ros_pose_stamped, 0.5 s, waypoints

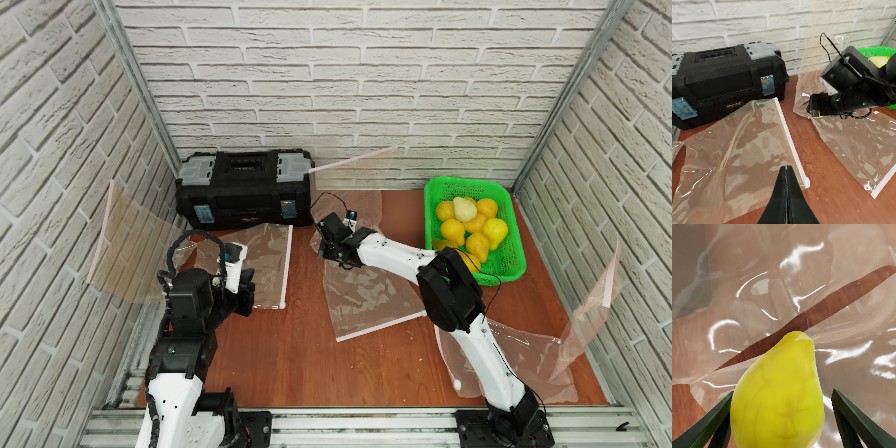R 461 48 33, 56 8 -82, -16 -97 -20, 81. L 266 252 228, 86 -31 -41, -34 -94 -1, 0. Camera -127 67 883, 63 -1 -78, -1 -100 0
right_pose: {position: {x: 0.4606, y: 0.0482, z: 0.0330}, orientation: {x: -0.949, y: 0.105, z: -0.289, w: 0.072}}
right_gripper: {position: 0.0807}
left_pose: {position: {x: 0.2663, y: 0.2523, z: 0.2278}, orientation: {x: 0.827, y: -0.149, z: 0.534, w: 0.091}}
left_gripper: {position: 0.0000}

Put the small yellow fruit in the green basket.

right_pose: {position: {x: 0.4658, y: 0.0523, z: 0.0366}, orientation: {x: -0.947, y: 0.100, z: -0.291, w: 0.091}}
right_gripper: {position: 0.0631}
left_pose: {position: {x: 0.2663, y: 0.2522, z: 0.2280}, orientation: {x: 0.827, y: -0.149, z: 0.534, w: 0.092}}
